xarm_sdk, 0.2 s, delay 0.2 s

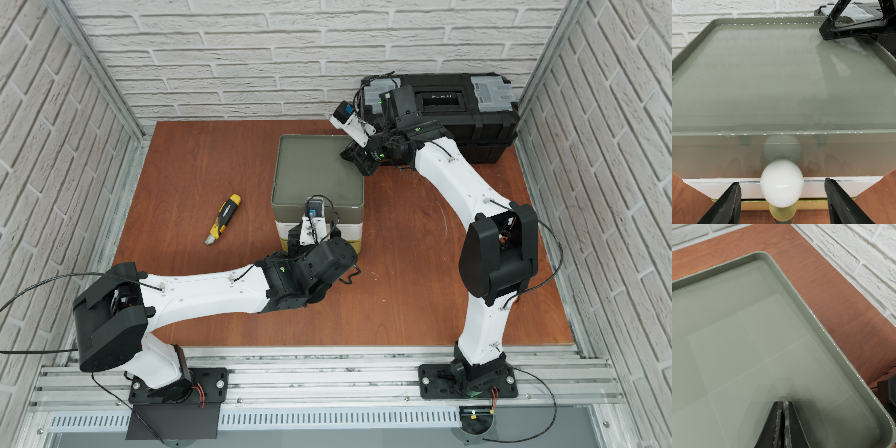R 448 -60 222, 39 65 -65, 86 -51 0, 0. L 284 6 181, 92 -4 -39, -5 -100 -1, 57. Camera -141 -39 908, 51 1 -86, -1 -100 -2
right.set_servo_cartesian([447.9, -60.3, 222.3, 179.8, -49.7, 59.2])
right.set_gripper_position(0)
left.set_servo_cartesian([283.9, 6.2, 181.3, -178.7, -66.9, -4.1])
left.set_gripper_position(534)

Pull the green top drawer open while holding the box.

right.set_servo_cartesian([447.0, -63.9, 210.6, 181.6, -47.8, 56.9])
left.set_servo_cartesian([291.1, 5.8, 176.4, -177.5, -66.7, -5.3])
left.set_gripper_position(491)
